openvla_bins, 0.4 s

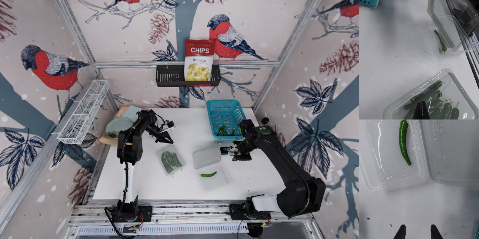R 288 203 780, -24 61 76, -10 -79 61, 23. L -51 137 892, 80 57 20, -9 44 -89, 0. Camera 898, 0 -64 -77

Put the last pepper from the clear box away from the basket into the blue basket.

108 148 117 128 118 119 62 128 128 128 128 128 128 0
